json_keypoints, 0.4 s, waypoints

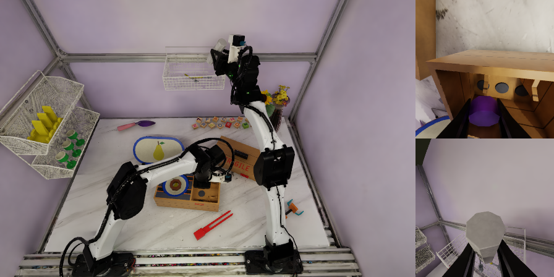R 627 -113 479, 82 52 23, 56 -81 -17, 33. L 298 -55 67, 17 -3 -98, -98 11 -17, 37. Camera -125 -61 881, 63 -2 -77, -2 -100 0
{"right": {"points": [528.4, -174.8, 450.8, 612.3, -91.2, 483.4, 641.8, -133.9, 474.2]}, "left": {"points": [277.3, -50.8, 184.7, 269.7, -51.7, 61.5, 325.9, -58.1, 71.5]}}

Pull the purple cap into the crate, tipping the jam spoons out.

{"right": {"points": [523.3, -172.9, 446.5, 616.2, -103.2, 482.7, 636.6, -133.5, 466.9]}, "left": {"points": [275.7, -48.8, 160.7, 260.9, -48.1, 36.2, 331.7, -56.1, 48.8]}}
